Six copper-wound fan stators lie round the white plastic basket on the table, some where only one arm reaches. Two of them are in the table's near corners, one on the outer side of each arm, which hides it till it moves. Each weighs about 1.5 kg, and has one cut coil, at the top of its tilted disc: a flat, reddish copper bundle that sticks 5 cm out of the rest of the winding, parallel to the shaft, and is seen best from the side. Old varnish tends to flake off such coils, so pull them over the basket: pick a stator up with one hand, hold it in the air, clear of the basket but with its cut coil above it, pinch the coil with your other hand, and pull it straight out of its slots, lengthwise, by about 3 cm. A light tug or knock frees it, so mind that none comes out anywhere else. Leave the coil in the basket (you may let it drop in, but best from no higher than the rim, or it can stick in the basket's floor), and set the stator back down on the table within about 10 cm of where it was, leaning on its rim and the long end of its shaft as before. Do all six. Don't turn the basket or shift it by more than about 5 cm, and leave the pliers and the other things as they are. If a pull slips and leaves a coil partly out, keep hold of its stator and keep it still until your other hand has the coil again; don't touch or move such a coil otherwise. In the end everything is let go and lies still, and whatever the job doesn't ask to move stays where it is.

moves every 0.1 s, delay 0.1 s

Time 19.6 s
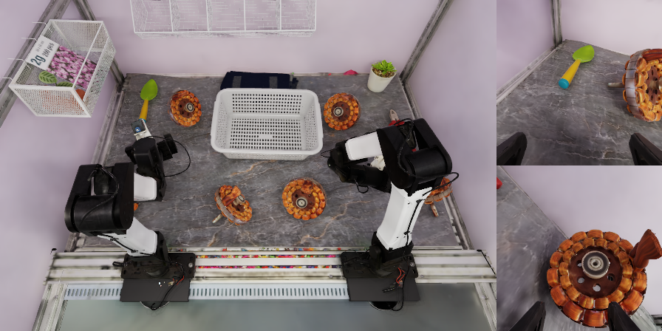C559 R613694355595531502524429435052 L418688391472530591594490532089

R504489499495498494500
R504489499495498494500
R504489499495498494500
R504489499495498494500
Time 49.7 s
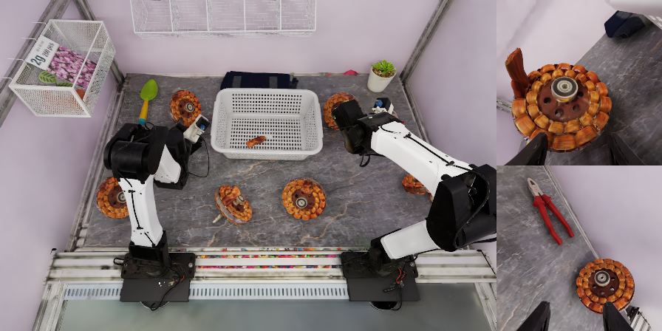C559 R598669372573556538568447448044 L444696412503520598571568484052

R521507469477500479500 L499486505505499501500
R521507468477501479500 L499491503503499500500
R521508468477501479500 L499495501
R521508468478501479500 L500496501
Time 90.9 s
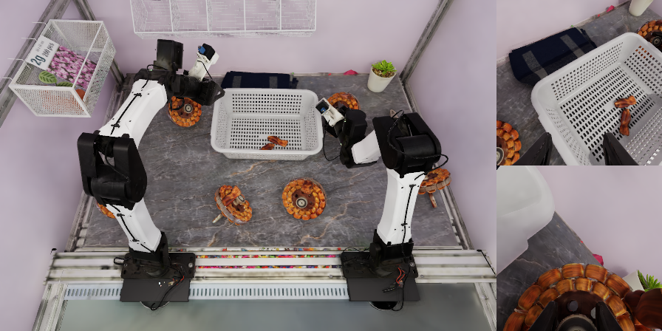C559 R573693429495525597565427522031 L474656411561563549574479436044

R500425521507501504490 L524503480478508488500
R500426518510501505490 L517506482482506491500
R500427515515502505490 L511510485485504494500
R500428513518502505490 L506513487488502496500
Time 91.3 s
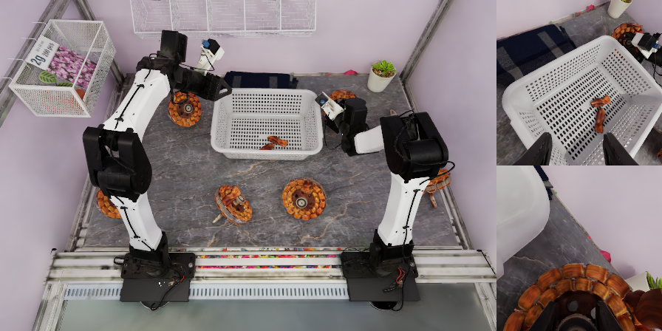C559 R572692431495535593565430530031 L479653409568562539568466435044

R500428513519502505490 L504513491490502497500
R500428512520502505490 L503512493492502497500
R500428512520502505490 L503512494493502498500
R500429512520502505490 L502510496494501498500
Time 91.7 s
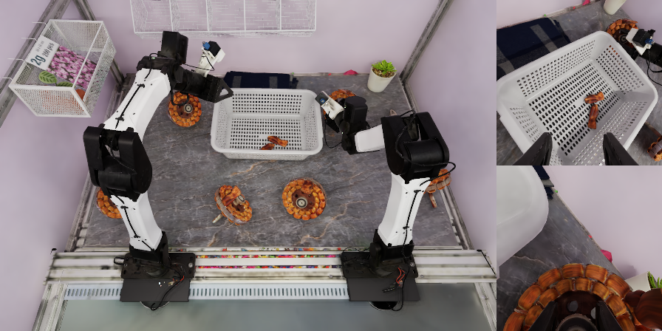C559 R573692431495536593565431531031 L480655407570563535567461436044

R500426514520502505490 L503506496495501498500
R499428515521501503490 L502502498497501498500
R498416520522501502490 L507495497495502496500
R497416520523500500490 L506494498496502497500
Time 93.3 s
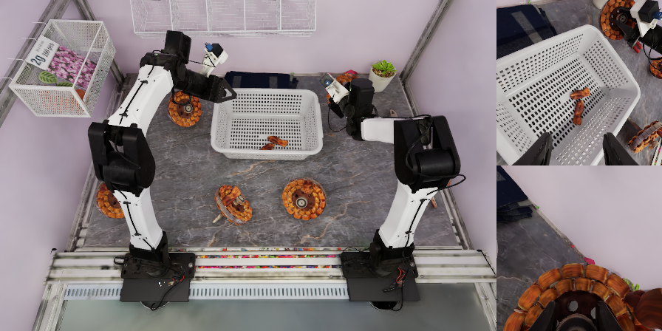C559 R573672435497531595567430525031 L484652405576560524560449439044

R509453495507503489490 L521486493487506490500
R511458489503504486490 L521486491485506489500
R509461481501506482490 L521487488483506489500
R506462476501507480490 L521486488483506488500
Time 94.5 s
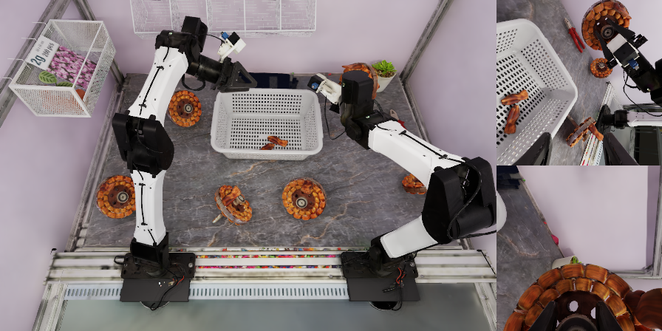C559 R567651410518533593530408527031 L499641400590543497536420452044

R487508474503502482490 L506498497494502496500
R482506478502500483490 L505498500496502497500
R478506482501500483490 L504499501497501498500
R477508486500500484490 L504500501497501498500
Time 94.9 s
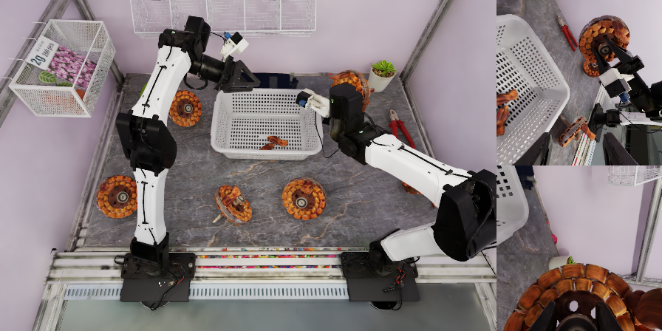C559 R558648401515529595515405527031 L501640400592540494533417454044

R471515490497500485490 L503502500497501498500
R468519495494501487490 L502502500
R468520499494503488490 L501502501
R465522505493505490490 L501503501
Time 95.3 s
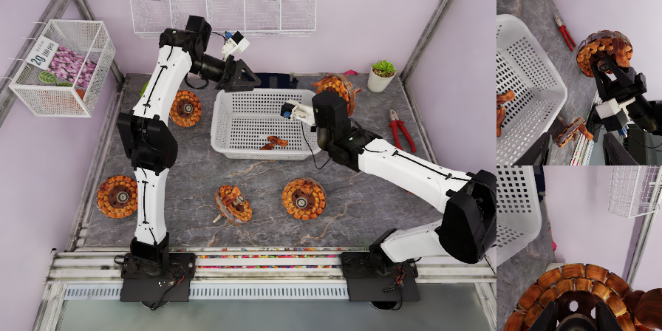C559 R546647396510531595503405531031 L501640399592539493532417455044

R464527507493506491490 L501503502
R471532507492507491490 L500502501
R477536506492508490490
R485537505492509489490 L500498500
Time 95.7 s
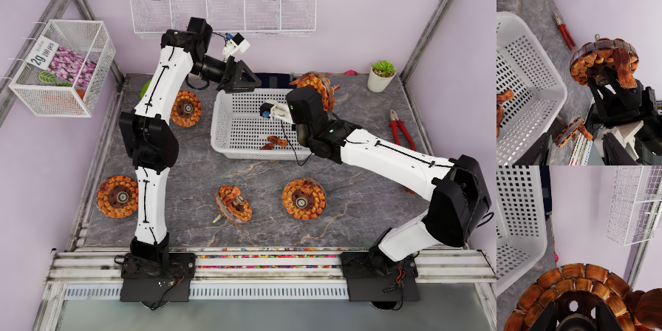C559 R533647396505535593501407535031 L502641400592538492532415457044

R490535506494510489490 L499498500
R496532506496511489490
R498530505497511489490
R500529505498511489490
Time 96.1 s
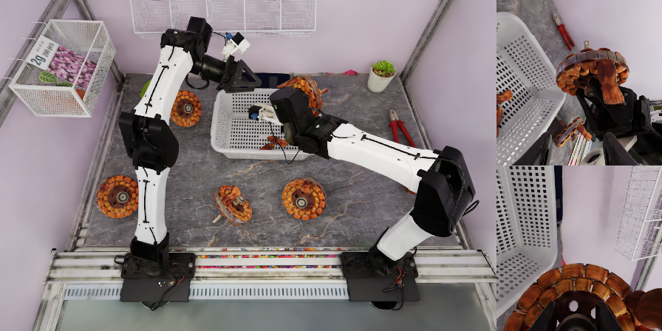C559 R527650396504541591500409541031 L502641400592538492531415457044

R501528506498511489490
R501528506499511489490
R504528506499511488490
R504529505499511488490
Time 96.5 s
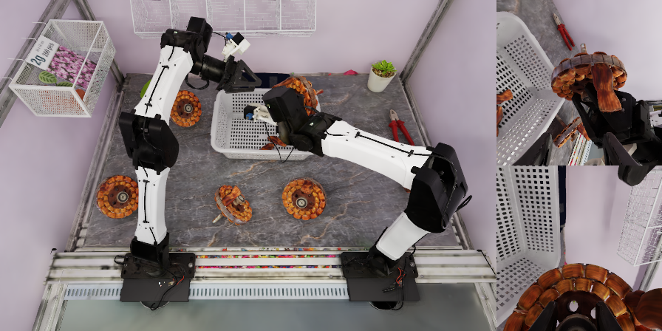C559 R523651396504543590500410543031 L502641400592538492531415457044

R504530505499511487490
R505530505499511487490
R507529505500511487490
R509528505500511488490
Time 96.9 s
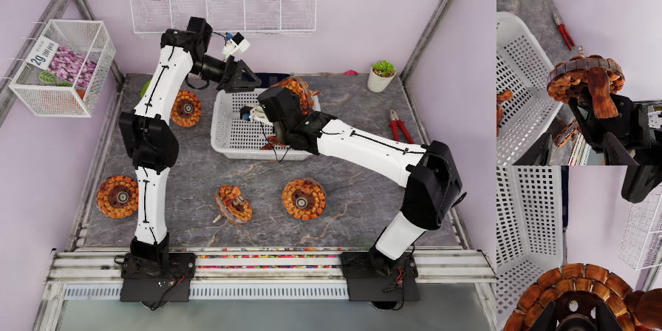C559 R522651396504544590500410544031 L502641400592538492531415457044

R511527505501511488490
R512526506501511487490
R511526506501511487490
R511526506501511487490
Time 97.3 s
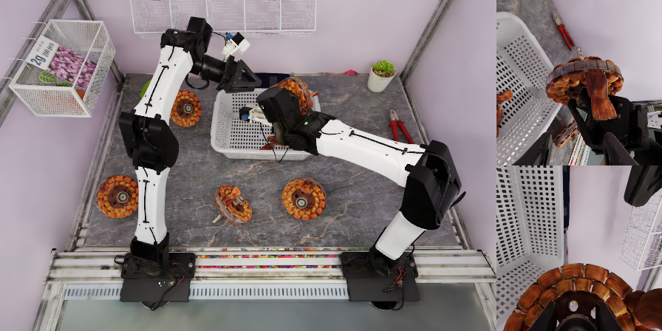C559 R522653396505544590499410544031 L502641400592538492531416456044

R511524505501510488490
R511518504501509490490
R512508502503508493490
R513500501504508495490
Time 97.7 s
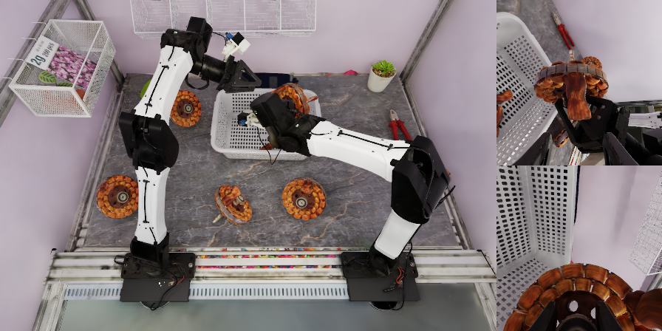C559 R521659397510546588495412546031 L502641400592538492531416456044

R513496501504507496490
R512497501503506496490
R509498501502504497490
R506500500501502498490
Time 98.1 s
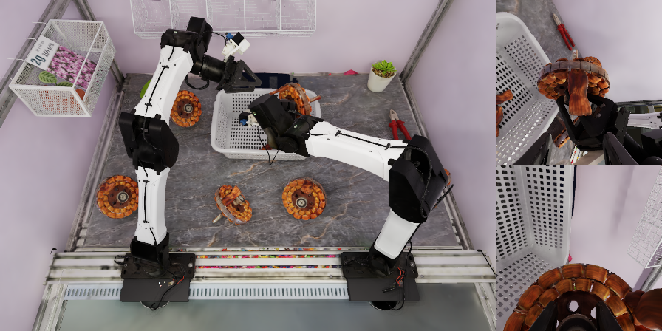C559 R523658397515542589495410543031 L502641400592538492531416456044

R504502500
R503502500
R503503499
R503503499
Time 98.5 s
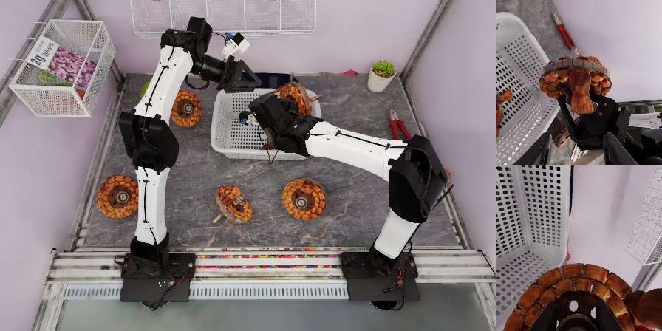C559 R523657397516542590495410543031 L502641400592538492531416456044

R503503499
R503503499
R502502499
hold
hold
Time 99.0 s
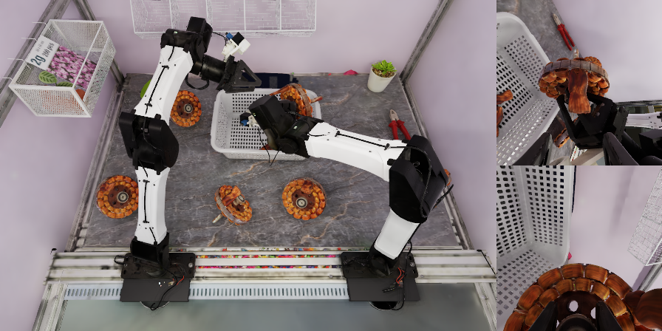C559 R524659397516542589494410544031 L502641400592538492531416456044

hold
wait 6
L507503499
L514506497499500499500
L521509496497500499500
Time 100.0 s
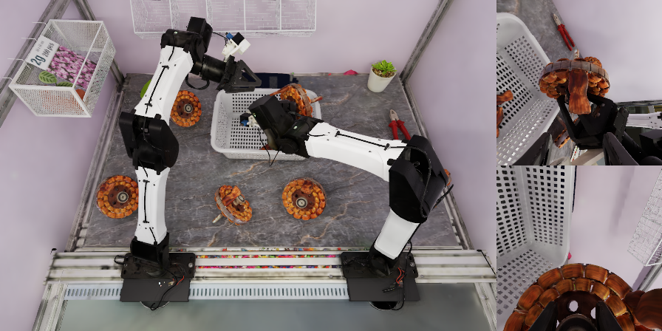C559 R524659397516542589494410544031 L503645400592538491532414459044

L526503494499500498500
L526493494502500497500
L524490495503499496500
L520489497504499497500
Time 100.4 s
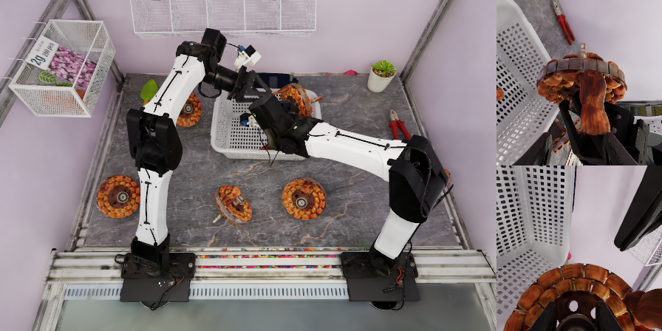C559 R524659397517542589494410543031 L511649398592537488530413462044

L519491498504498497500
R498498499 L519493497503499498500
R496499499 L519495496
R494498499 L517495495
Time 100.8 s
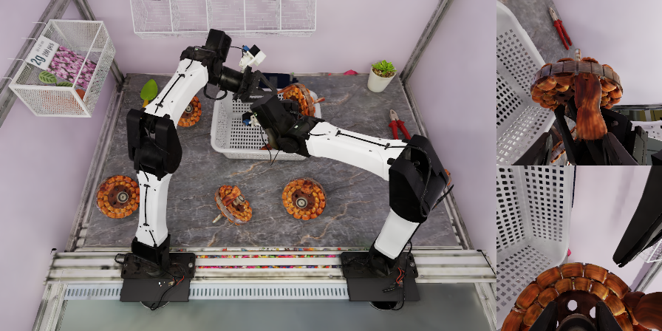C559 R526659398519541589494410543031 L514649399593535490529412462044

R493498498500498502490 L516496494
R491499498499497502490 L514497493
R490499498499497502490 L513497494503501501500
R491498498499497502490 L512497494503501501500
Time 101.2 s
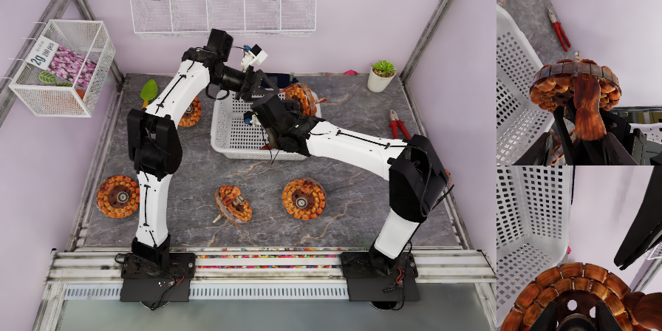C559 R527659398520541589494410543031 L514648399594534491528412462044

R491498498500497502490 L512497493503501501500
R491498498500497501490 L512497494503501501500
R491498499500497501490 L512497494503501501493
R492498499500497501490 L511497494503501501493
R492498499500497501490 L510499495
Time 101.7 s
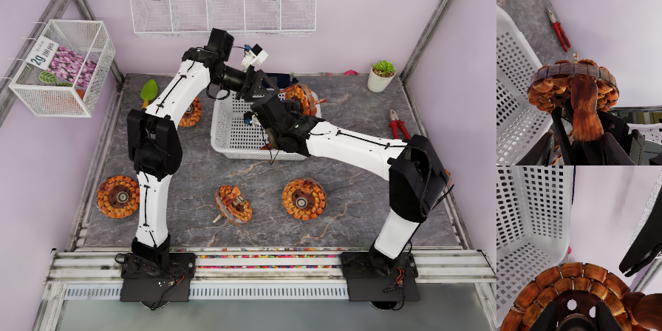C559 R527659398521542589494410543031 L515648398593535491529412461037

R492498499500497501490 L509501496
R491498499500497501490 L509501496
R491498499500497501490 L508501496
R491497499500497502490 L507501496501501501482
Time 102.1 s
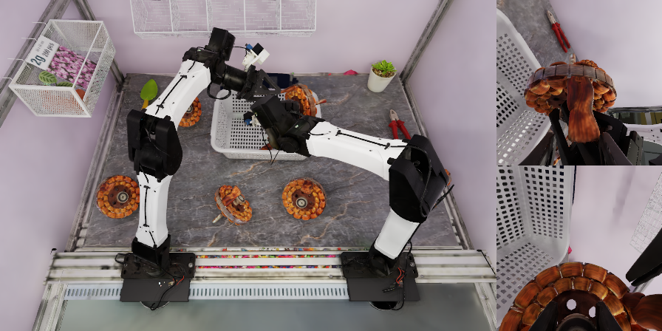C559 R524659396517542589493410543031 L519648396593536489529413460033

R498497503 L499501501500499501482
R509498508 L492497507501498499490
R509499507 L493495505502499498495
R508499506 L494496505
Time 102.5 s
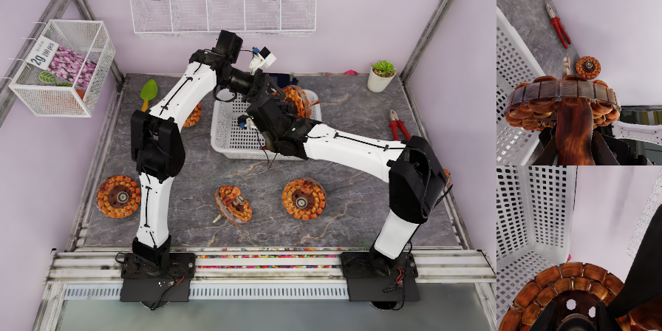C559 R522658396515542589493410544031 L519649396592537490530413460023

R507499504 L494496504
R506500503 L494496501501500498506
R507500503 L493496499
R507500502 L489497497
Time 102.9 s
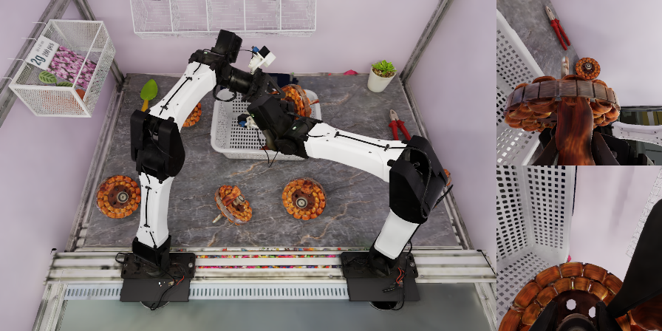C559 R522658396514543589493410544031 L519649396593536490529413460023

R507500502 L485496494
R507500502501503499490 L486495494
R508499502501504498490 L484495493
R510499502501504498490 L483494492
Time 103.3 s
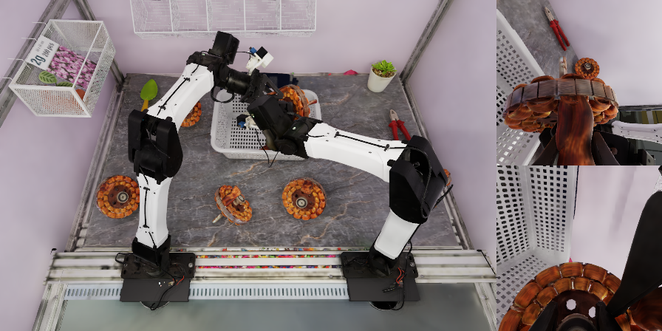C559 R522658397513543589494411544031 L517649396593535491528413459023

R508499500501504498490 L484494491
R501500496 L488494490
R497501495 L490494489
R495502495 L490495490
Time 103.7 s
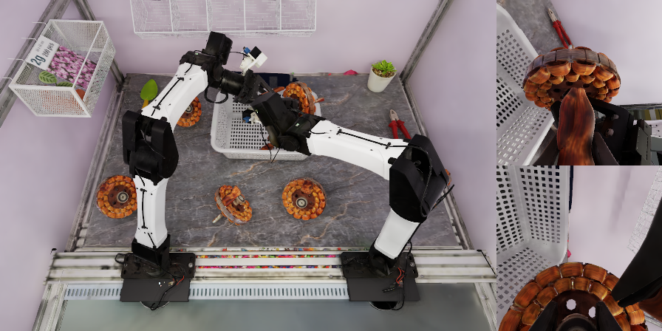C559 R526658399518542589496410543031 L513649395593536492529414458022

R495502495 L489494490
R497502497 L491494491
R499502499 L494494492
L496494493
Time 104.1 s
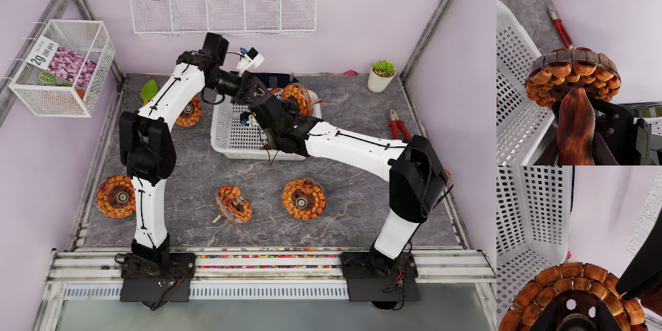C559 R524658397517542589495410543031 L511648395593536492529414457022

L497495493497501500500
L497495493497501500500
L497495494
L498494496
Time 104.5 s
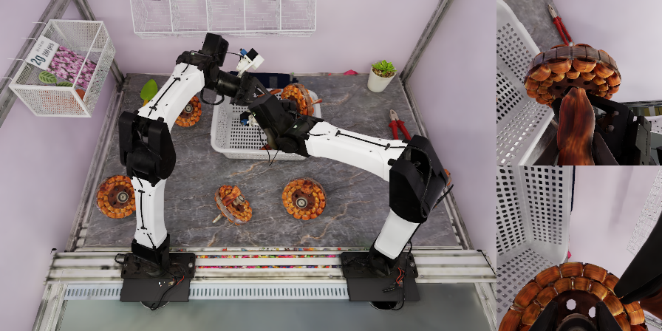C559 R524658397517542589494410543031 L511649393593536490529414459022

L498493498
L499493499
L500494500
L500496500
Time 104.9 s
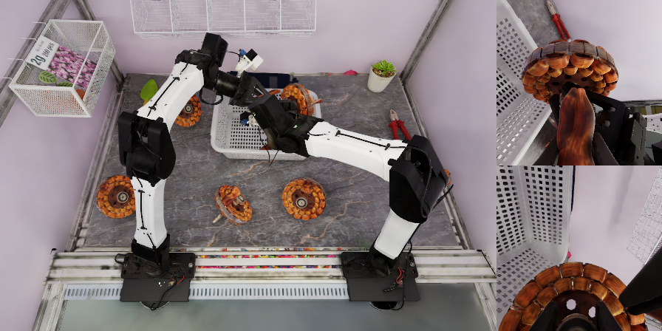C559 R524658397517542589494410543031 L510647393593536490529413460022

hold
hold
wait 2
L492496503
L483490505
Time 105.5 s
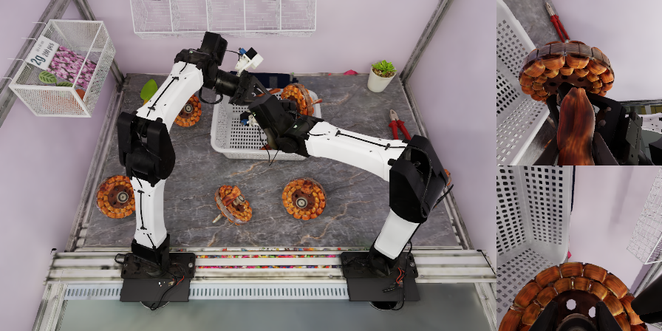C559 R524658397517542589494410543031 L510646393593536490529413459022

R505501500500499501490 L477488507
R511502500 L477495507
R519502499501499503490 L487511504493501502500
R527503497502499505490 L496523502490501502500
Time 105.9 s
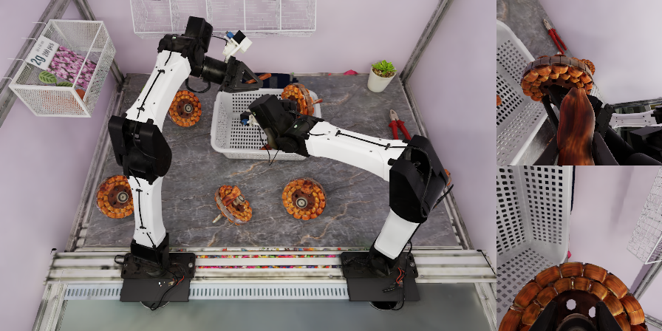C559 R525658398518542589495410543031 L502635395594534494527416452022

R538500496502498508490 L501526501490501502500
R542496497503497511490 L502523502492501502500
R526492499504496511490 L503523502493501502500
R522490502506495512490 L503523503493501502500
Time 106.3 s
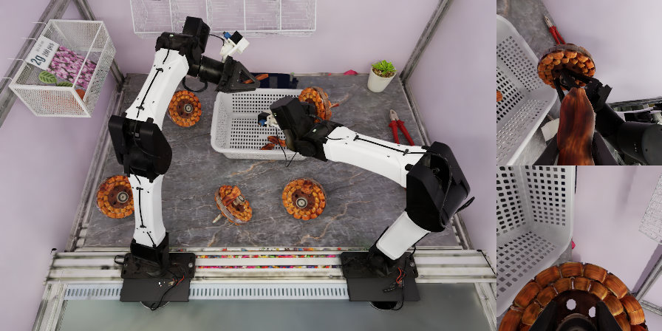C559 R543659397522541588501409542031 L502638395594535493528415456022

R520491504506494514490 L502520503494501501500
R519495503506493515490 L501515502495500501500
R524497507506495515490 L502513502499500501500
R527497512507497517490 L504512504502500501500
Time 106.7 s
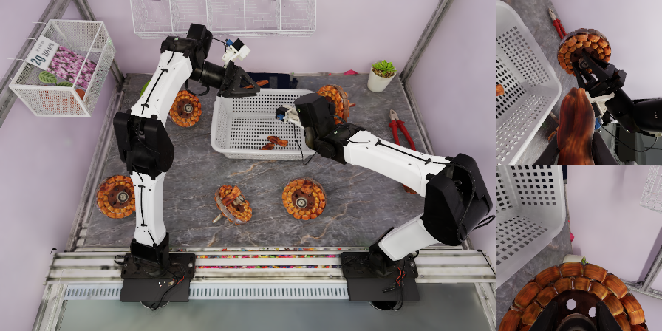C559 R553658398522541589509409540031 L502643396593535490529413461022

R523497514508496518490 L505513506505500501500
R518502518509497520490 L506518507506500501500
R513505522510498522490 L508525507506500502500
R504504523511497522490 L507523507507500503500
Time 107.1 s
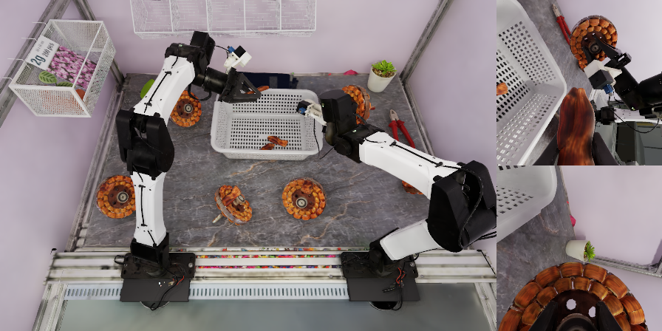C559 R569661402529541586522409536031 L503652396593536489529413461022

R500507530512495524490 L508526507508500503500
R496513537513494525490 L509531508508499504500
R493518538513492525490 L508534508507499505500
R491517538514488525490 L509535508507498505500
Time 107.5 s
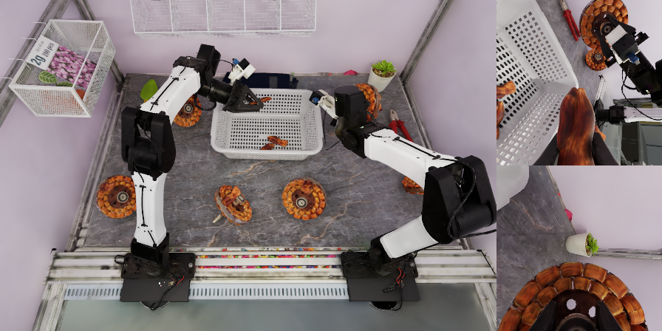C559 R577667409531541586538412529031 L506663396592538488531414459022

R488511538517484525490 L509535509507498505500
R486503539521482525490 L508540508506498505500
R484496540525480525490 L509541508505498505500
R482491538529477525490 L509543509505498505500
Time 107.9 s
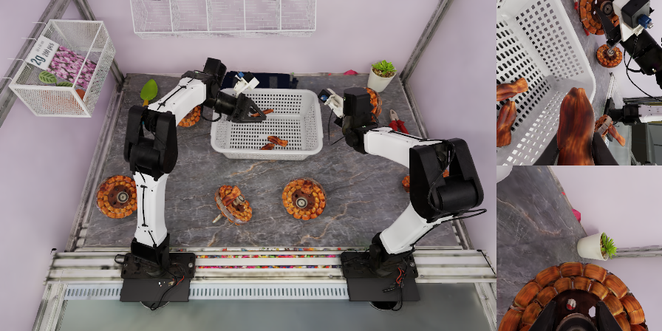C559 R582676417526542587549417526031 L507673395591540488532415458022

R479484533529476522490 L508539508504497505500
R476483529531474521490 L507537507503497505500
R474480525533473521490 L507536506503497505500
R469478520535473520490 L506532505502498504500
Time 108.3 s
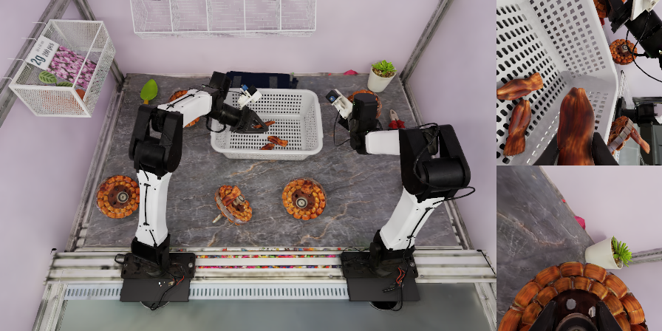C559 R586686424517537591559422521031 L509686395589543488535416458022

R466476514534473518490 L505530503501498505500
R463469508533475516490 L504520504501498504538
R463461505533476514490 L502510505502498503538
R465464501529477512490 L502504506503498503521
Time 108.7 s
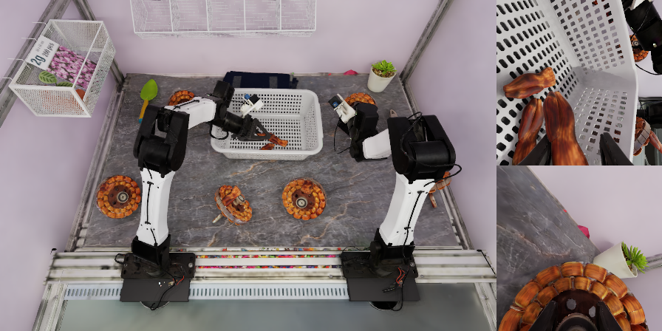C559 R586692428510527596565425514031 L510692394589545488536416459059

R467470497525478509490 L501503505502498503500
R469481494518480508490 L498502504503495508492
R470493492513481507490 L496500504503493512492
R471507488506481507540 L492493501505491516500
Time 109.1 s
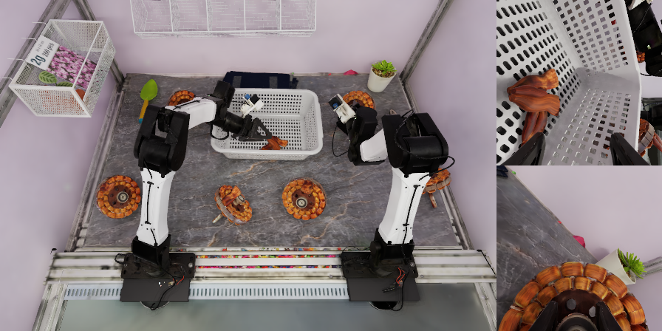C559 R586692430509520598566426509031 L510695394587548489541418460052

R471522484499481507540 L490480500507491516500
R472531481494482507533 L489473500509492515500
R472568471477482506513 L481468495510491517500
R473587469469482505511 L483478495507492513500
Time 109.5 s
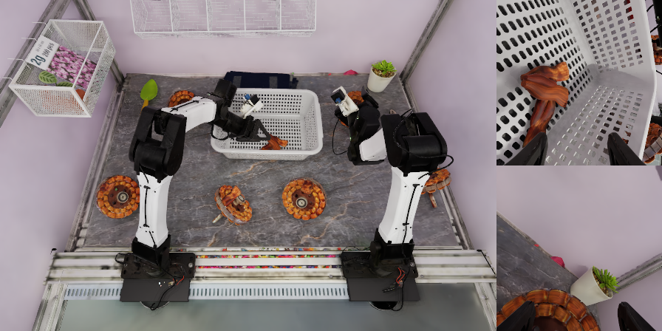C559 R586679431509501600567426495074 L508691393580560497554427457052

R472591469467482505506 L487486496504494510500
R472589469468481505500 L493491501502496506500
R472588469469481505500 L495495501501497504500
R471587469469481505500 L497493502502497503500
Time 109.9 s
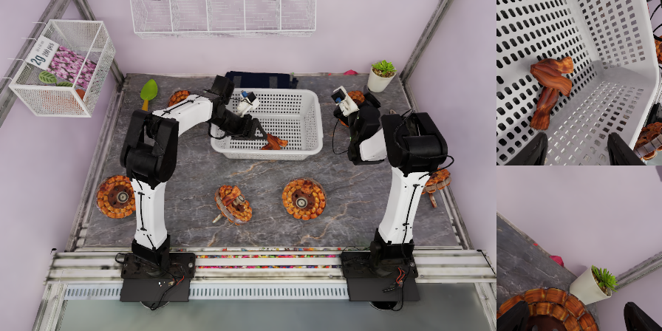C559 R586680431509502600567426496080 L505689391576566501560432458052

R471587469469481505500 L498492503502498502500
R472583471470481505500 L499491502502498502500
R472572475474482505500 L500490501
R474573473472484504500 L491482495505497506500
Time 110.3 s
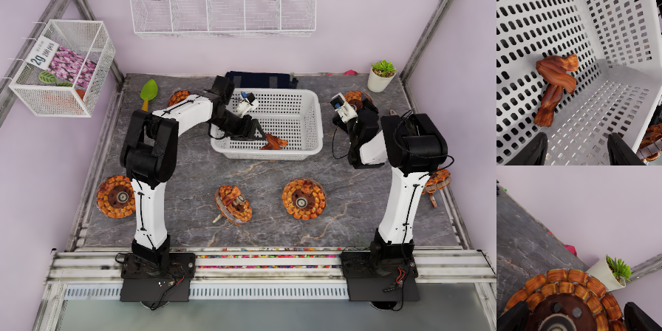C559 R585690427506515599569428507080 L504689391574568502563433460052

R477562477475486503500 L489483494505497507500
R480549476475488503500 L479481486506495512500
R481537476476489503500 L472486481505493515500
R481539473474489502500 L472494479502493516500
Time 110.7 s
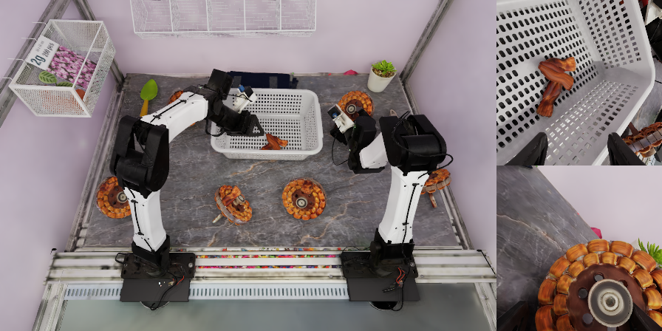C559 R585700424504529596569430518080 L500680388568573511569442457052

R481532470477489502500 L469496479503493517500
R480525467480489502500 L466498478503492519500
R479521468482489502500 L468502478502493518500
R477514471484489505500 L466501477503492518500
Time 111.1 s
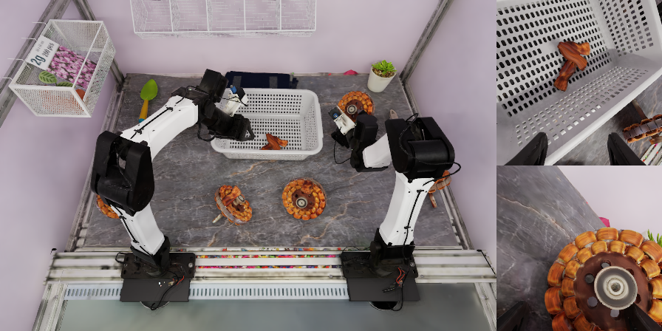C559 R584702418504541591569432527080 L491674381554582520580457458052

R478502477487489508500 L464503476503491519500
R478497480489489509500 L466506477502492518500
R476495481488489512500 L464506477503491518500
R475496480485489515500 L462508476504491519500
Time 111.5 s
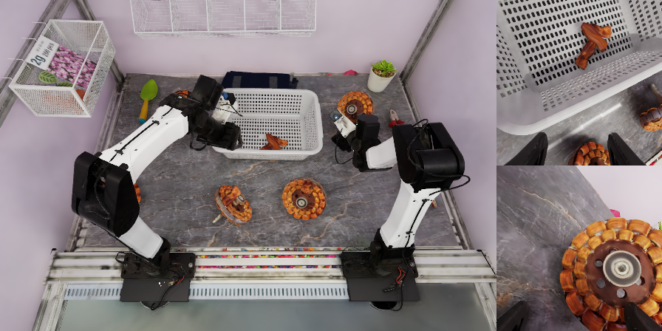C559 R583699414503547588571437531080 L482671374540587528588472462052

R475498481485489516500 L464510477503491518500
R472491484485488518463 L463509478504491519500
R469484486485488519463 L461509479505490520500
R470483487487489517480 L464511481504491518500
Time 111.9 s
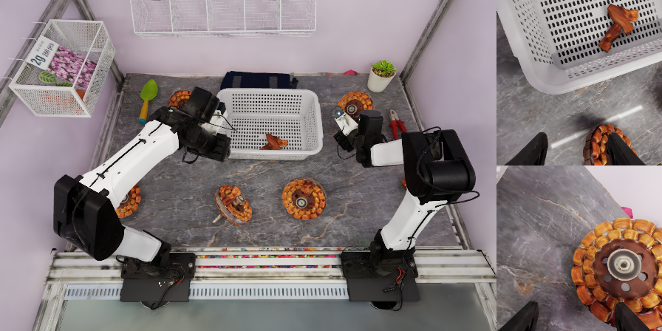C559 R580696411495556583577449539044 L473671365524590536594489467052

R468478486487489518500 L461511480504491519500
R465478483485488519500 L459511480505490520500
R465482483486488518500 L464512483504491518500
R462477482486488519500 L461511482505491519500
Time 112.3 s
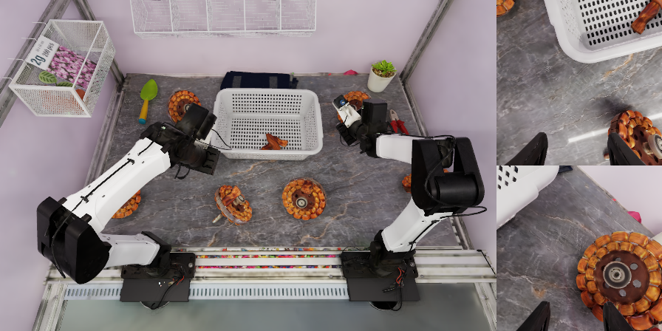C559 R577688411488560579582461542044 L463672357507590542596505473052

R458476479484488520500 L458511483506490521500
R459479479486487519500 L463511485504491519500
R455474478486487520500 L460510485505491520500
R453474475484487521500 L457511485506490521500
